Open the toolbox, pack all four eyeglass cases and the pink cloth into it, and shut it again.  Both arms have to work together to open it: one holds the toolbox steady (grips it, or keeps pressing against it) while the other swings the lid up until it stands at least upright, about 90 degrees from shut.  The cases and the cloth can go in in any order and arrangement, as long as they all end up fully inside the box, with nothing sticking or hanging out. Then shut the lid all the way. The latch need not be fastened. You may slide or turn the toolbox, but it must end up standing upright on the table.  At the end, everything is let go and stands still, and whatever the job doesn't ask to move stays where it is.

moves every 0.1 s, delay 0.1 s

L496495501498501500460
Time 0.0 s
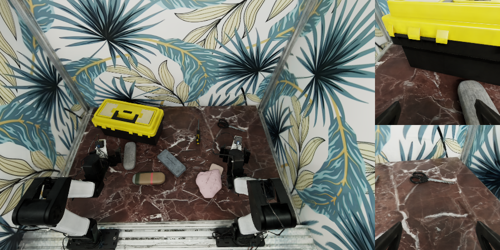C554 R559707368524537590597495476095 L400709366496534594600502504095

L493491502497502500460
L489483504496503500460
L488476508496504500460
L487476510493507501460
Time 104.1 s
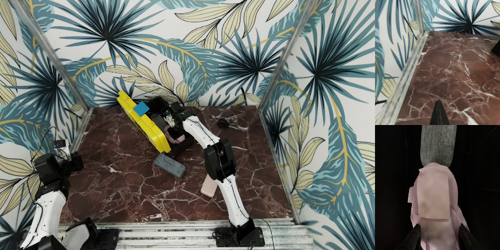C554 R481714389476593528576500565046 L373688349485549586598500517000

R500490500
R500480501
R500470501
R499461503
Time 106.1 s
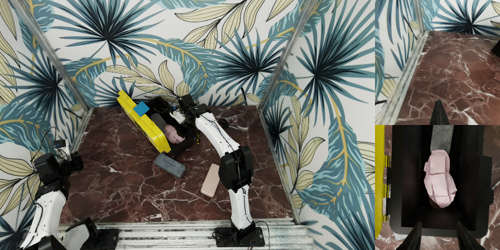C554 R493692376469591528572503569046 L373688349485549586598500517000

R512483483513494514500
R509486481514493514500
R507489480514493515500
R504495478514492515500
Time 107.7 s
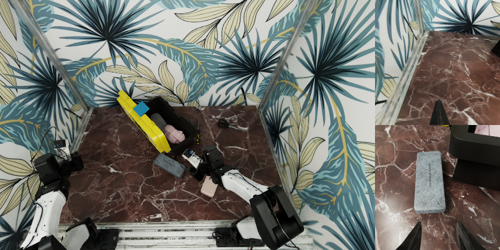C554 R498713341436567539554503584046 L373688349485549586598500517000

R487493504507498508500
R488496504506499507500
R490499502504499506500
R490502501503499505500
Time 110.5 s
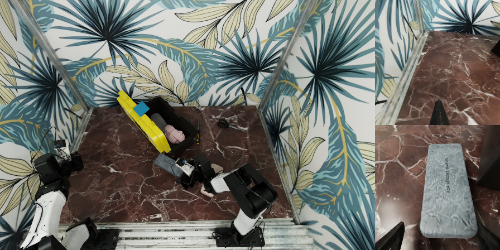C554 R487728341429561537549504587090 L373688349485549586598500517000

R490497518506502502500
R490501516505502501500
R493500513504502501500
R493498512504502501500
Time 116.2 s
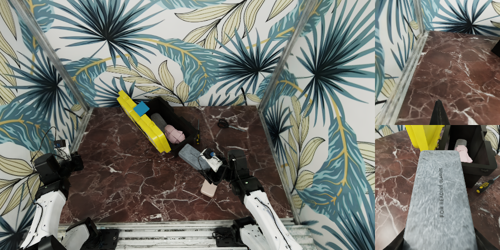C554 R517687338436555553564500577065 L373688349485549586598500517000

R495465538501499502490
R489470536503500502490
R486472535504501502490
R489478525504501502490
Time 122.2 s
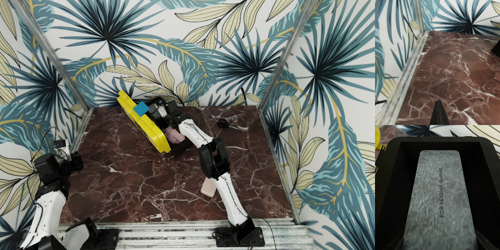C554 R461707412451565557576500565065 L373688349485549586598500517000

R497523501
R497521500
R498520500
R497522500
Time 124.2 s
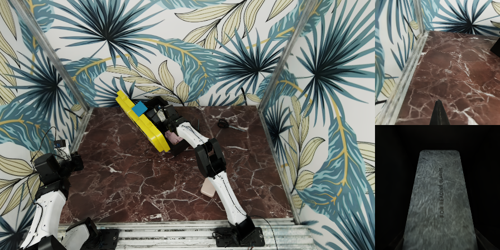C554 R460718413452568555576500565065 L373688349485549586598500517000

R501494501
R501495501
R501495501
R501495501
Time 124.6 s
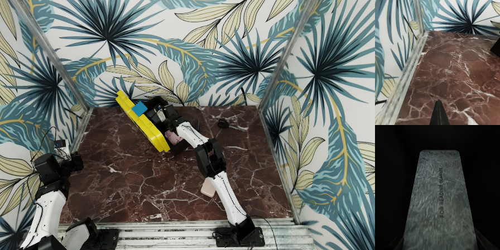C554 R460717412452569555576501565065 L373688349485549586598500517000

R501496501
R500497501501500501514
R500498500501500501510
R499499499500500500506
R498501498
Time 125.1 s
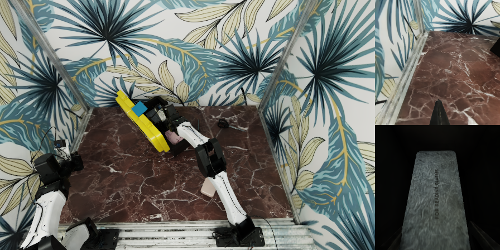C554 R460717413453568556576500564075 L373688349485549586598500517000

R500489495
R502477493
R504459490
R506443489
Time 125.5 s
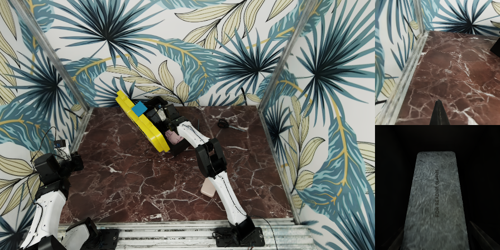C554 R461714412453569555576500564074 L373688349485549586598500517000

R509445488
R513454487500501500500
R516475486498502499500
R516492486496503498500
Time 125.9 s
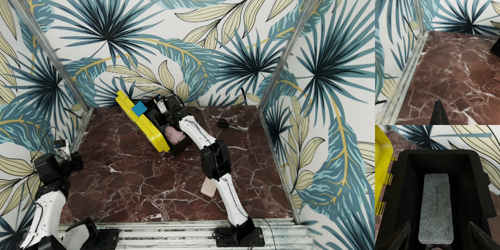C554 R463693410451565559577499564074 L373688349485549586598500517000

R517504487495504498500
R519507488495505498500
R521504489497505498500
R520497491499506499500
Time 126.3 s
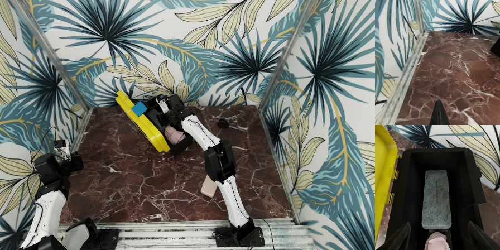C554 R467693405454568557578501562074 L373688349485549586598500517000

R523491490501507500500
R527489488502508501500
R533490483502510501500
R537490482502512502500
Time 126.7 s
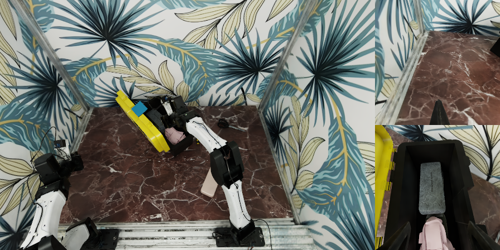C554 R475690400458568560582500557074 L373688349485549586598500517000

R532492485503512502500
R531495484503513502500
R532499481503514501500
R533502479502514501500
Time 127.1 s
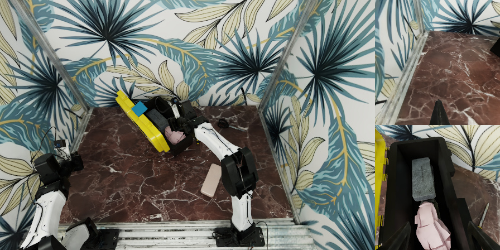C554 R486686393465567566588500547074 L373688349485549586598500517000

R533501477503515501500
R531501475503516501500
R531504473503516501500
R529506470503517500500
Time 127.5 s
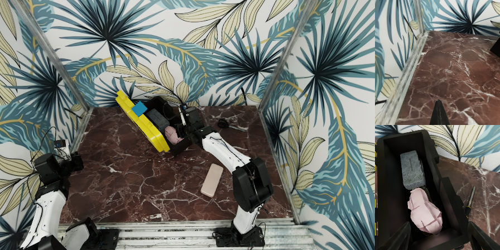C554 R497685383474565571594500534074 L373688349485549586598500517000

R525508467503517500500
R522510464503517500500
R516509475502514500500
R516510475502515500500
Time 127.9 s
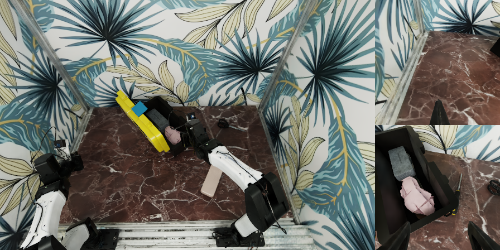C554 R503686371484563576598500521074 L373688349485549586598500517000

R516513472502516500500
R519518462501518499500
R517515470501515499500
R518514470501516498500
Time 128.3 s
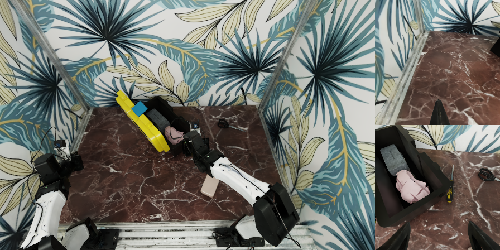C554 R506687362492560579600501509074 L373688349485549586598500517000

R519518467500518498500
R520524458500519497500
R519521467499516496500
R522521467500517496500
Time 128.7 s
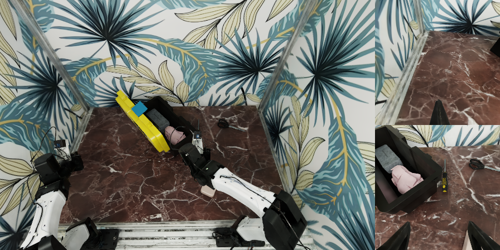C554 R508690351501559581600502497074 L373688349485549586598500517000

R523522465500519496500
R522525458500519495500
R524526456500520494500
R528527456501521494500
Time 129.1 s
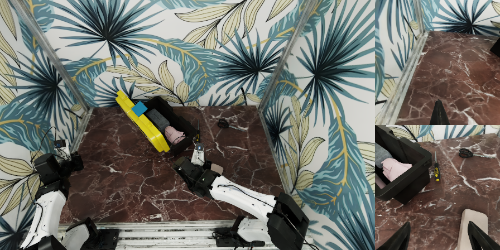C554 R509693340511559580598504483074 L373688349485549586598500517000

R528524466501518493500
R529528468501518491500
R528527470502517491500
R525524472502514491500
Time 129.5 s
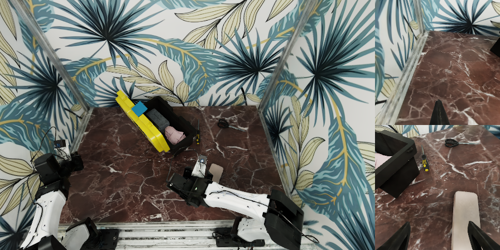C554 R512700330522559578595506469074 L373688349485549586598500517000

R525522478502512491500
R525520484502510491500
R523520487502508490500
R521518488502506490500
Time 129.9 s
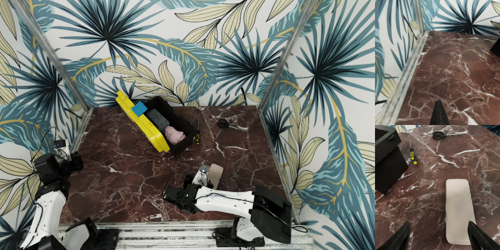C554 R514705324529559575591507459074 L373688349485549586598500517000

R519514490502504490500
R518512492502503489500
R518511493501503489500
R518511493501502488500
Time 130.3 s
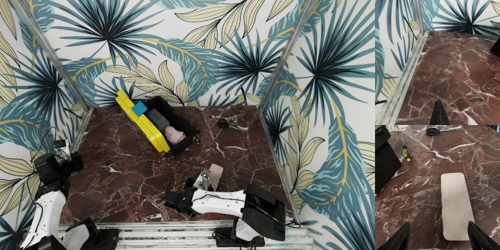C554 R515709322532559574589509455074 L373688349485549586598500517000

R518511492501502488500
R518510492500501488500
R517507494500500487500
R517504495500499487500
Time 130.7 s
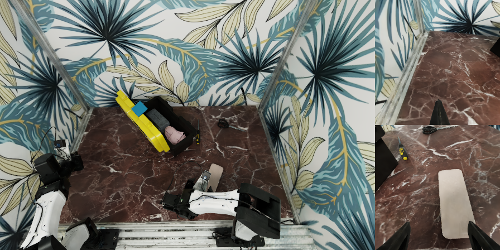C554 R516711321533559574588510453074 L373688349485549586598500517000

R517504496500499487500
R517504496500499487500
R517504496500499487500
R514502497500499489500
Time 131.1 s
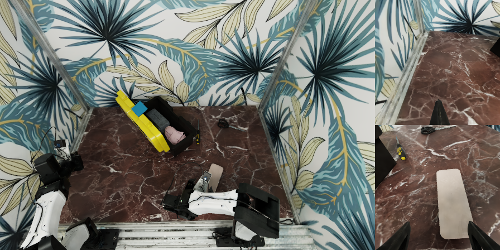C554 R518712321536557574588505453074 L373688349485549586598500517000

R509499499500499492500
R505498500500499496500
R503499500
hold
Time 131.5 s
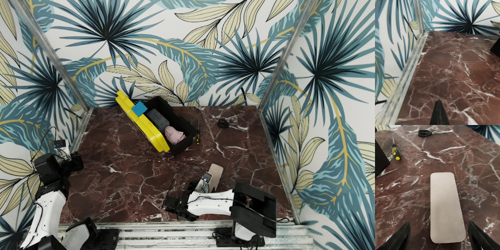C554 R520712320539555574588500453074 L373688349485549586598500517000

hold
hold
hold
R506505501500498500517
R514511501500496500517
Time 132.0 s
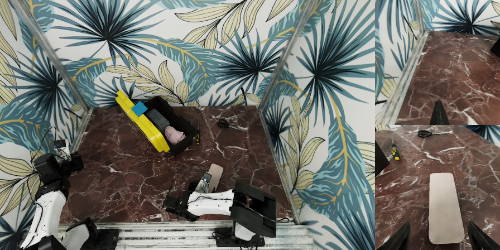C554 R521712320539554574589498454081 L373688349485549586598500517000

R514520503500496502510
R507524507501497504500
R498526511502499505500
R493525511502499506500
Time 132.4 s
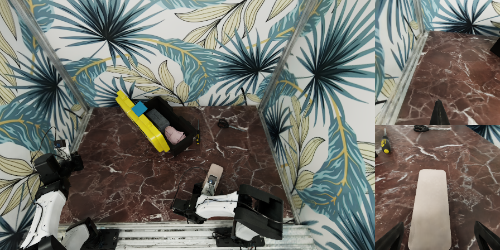C554 R528719320538554575590495457091 L373688349485549586598500517000

R491518509502499505500
R491515508502499505500
R492514508502500505500
R495515507502501504500
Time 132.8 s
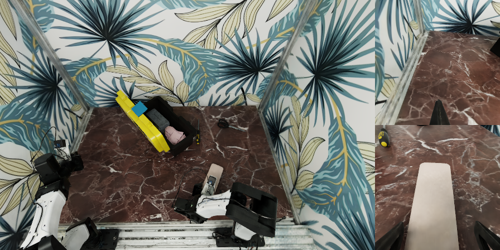C554 R527725321537555575591496458091 L373688349485549586598500517000

R496511506502501504500
R495508506502501504500
R496508506502501504500
R497509506502501503500
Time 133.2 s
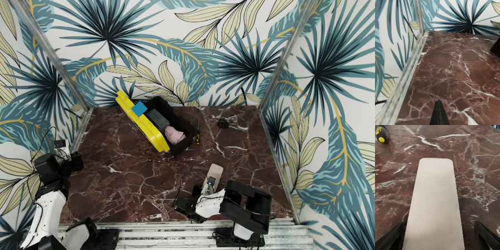C554 R526728322536555575591497458091 L373688349485549586598500517000

R498511505501500503500
R497510505501500503500
R496506505502501503500
R496504504502501503500
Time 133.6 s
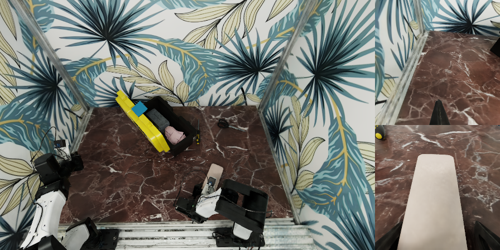C554 R527730322536555575591497459091 L373688349485549586598500517000

R496502504502501503500
R496501504501501503500
R497501504501501503500
R497501503501501503500
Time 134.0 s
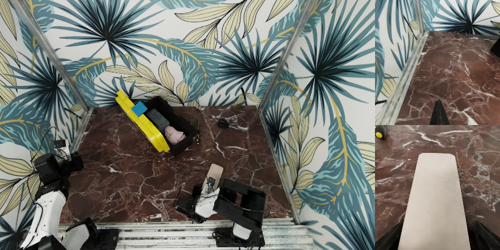C554 R527731323536555576591497458091 L373688349485549586598500517000

R497501502
R498501501
hold
hold
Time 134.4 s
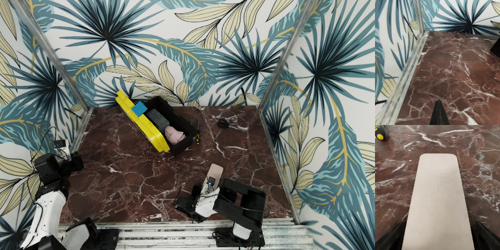C554 R526731323535555576591500458091 L373688349485549586598500517000

hold
hold
R501500500500500500493
R500500500500500500493
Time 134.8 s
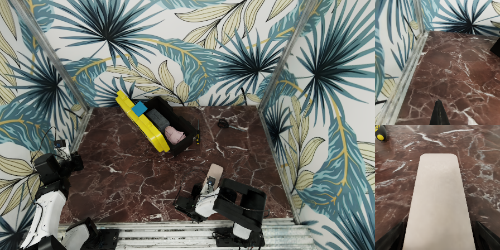C554 R526731324535555576591500458089 L373688349485549586598500517000

R500500500500500500486
R500500500500500500486
R500500500500500500486
R500500500500500499486
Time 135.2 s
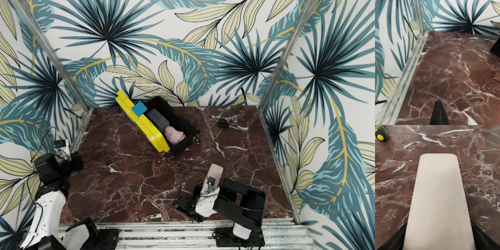C554 R526731324535555576591500458069 L373688349485549586598500517000

R500500500500500499486
R500500500500500500486
R500500500499500500493
R500500499499500500493
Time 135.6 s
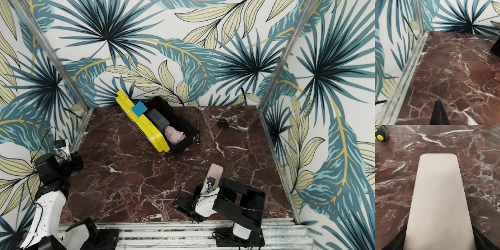C554 R526731324535554576591500458067 L373688349485549586598500517000

R500500499499500500493
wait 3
R500492499
R500485500
R499475500
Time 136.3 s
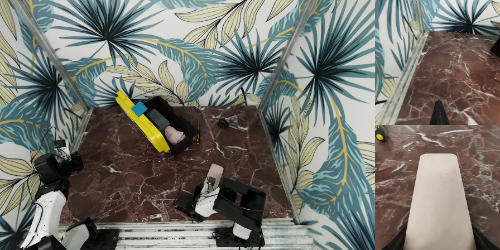C554 R527730323536555575591498458067 L373688349485549586598500517000

R498469502
R497462505502498500490
R498458508502497499490
R495449516502493498490
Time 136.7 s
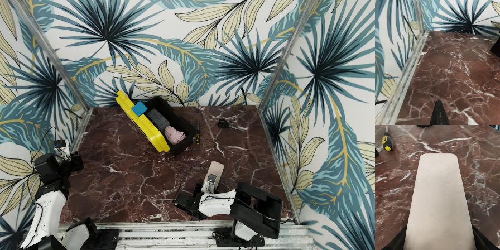C554 R526720324534556576591501459067 L373688349485549586598500517000

R493442524502490498490
R488438532503486497490
R484438536503482496490
R478441541503479496490
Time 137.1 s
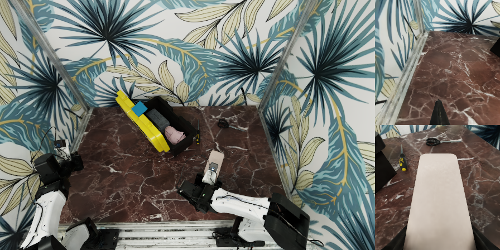C554 R525702332528554579594501466067 L373688349485549586598500517000

R473441546504477498490
R467441551505475500490
R463439554506473502490
R461446552507473503490
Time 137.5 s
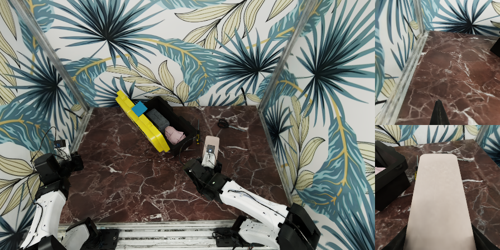C554 R522689345516555582598496483067 L373688349485549586598500517000

R460453549507475504490
R460461545506476504490
R467467533507481505490
R467465535508482507490
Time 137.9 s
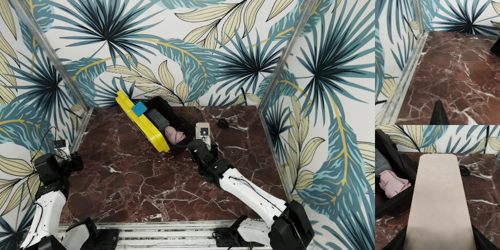C554 R515682357501558582600495502067 L373688349485549586598500517000

R466465538508482507490
R463462547508481508490
R468464538510485508490
R466466536510484508490
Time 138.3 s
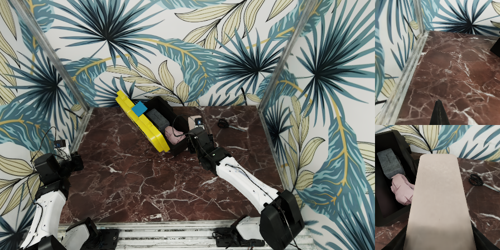C554 R509680367490560579599495515067 L373688349485549586598500517000

R464467538509483507490
R462465546509482508490
R460467547509481508490
R458471543508480507490
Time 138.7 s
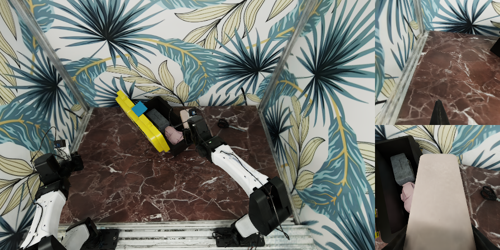C554 R502678378479561576596497528067 L373688349485549586598500517000

R459474538508481506490
R457479535507481506490
R456483533506482505490
R458484530506483505490
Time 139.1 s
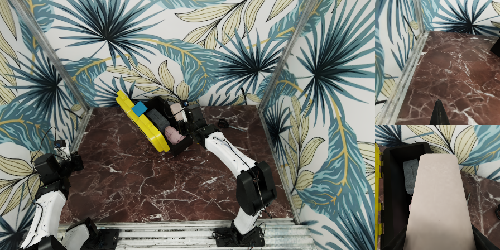C554 R492679388468562571591499542067 L373688349485549586598500517000

R457491527506484505490
R457497524506484505490
R458499523506485505490
R466493519506488505490
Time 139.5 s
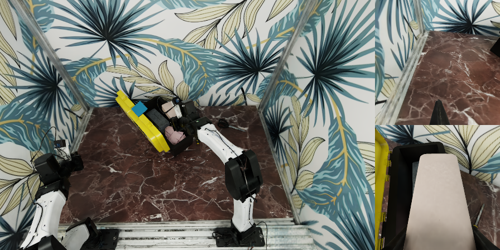C554 R483685395460565565585499553067 L373688349485549586598500517000

R470491515507490505490
R471488513507491506490
R471488514508491506490
R471490513507491506490
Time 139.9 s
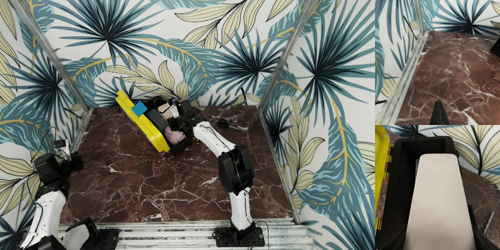C554 R479690398458567561582500557067 L373688349485549586598500517000

R473489511507492506490
R474486510508493507490
R475483510508493507490
R475483511508493507490
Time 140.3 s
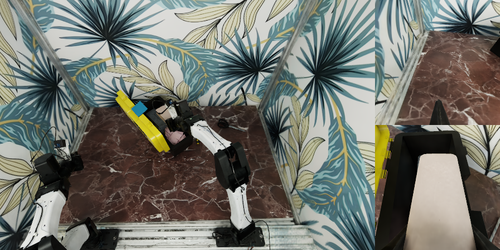C554 R477694398456568558580500560067 L373688349485549586598500517000

R475482512509493507490
R476484510508493507490
R478482509508494507490
R479480509508495507490
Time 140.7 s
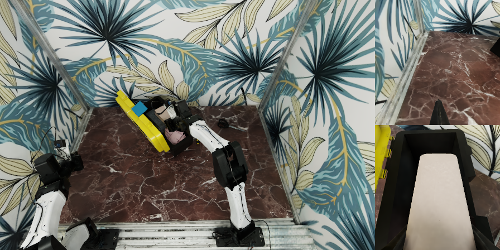C554 R476696399455569557579501561067 L373688349485549586598500517000

R480477508509495507490
R480477508509495507490
R481477508509495507490
R481477508509496507490
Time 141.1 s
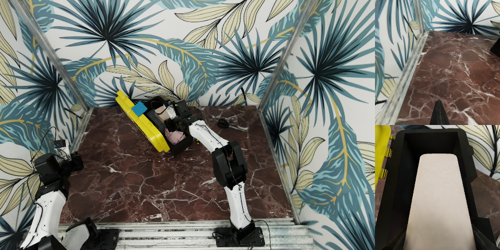C554 R475695400454568557578501562067 L373688349485549586598500517000

R483479508508496507490
R487483508507498505490
R492488507505499504490
R497493505503500502490
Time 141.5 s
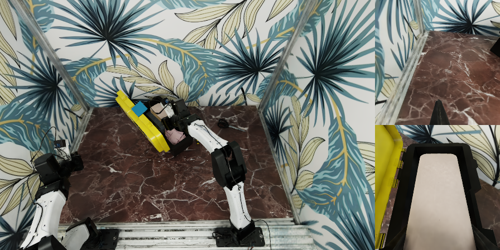C554 R470691401449563559576501565067 L373688349485549586598500517000

R500498503
hold
hold
hold
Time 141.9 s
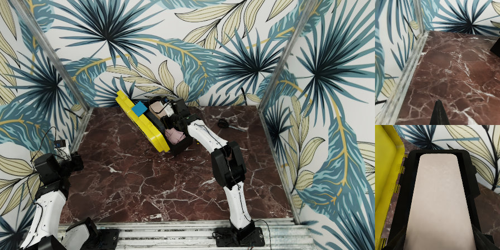C554 R470690402449561560576501565067 L373688349485549586598500517000

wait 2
R496504507
R492509513499500499490
R489513516
R490518512496500497490
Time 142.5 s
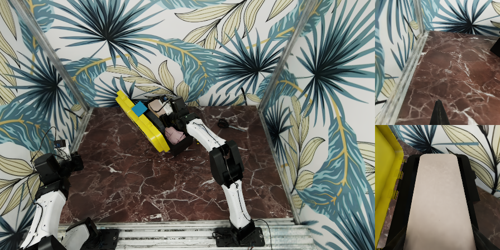C554 R467690406448560561576500565067 L373688349485549586598500517000

R492519508496500497490
R493517505496500497490
R494516504496500497490
R493515504496500497490
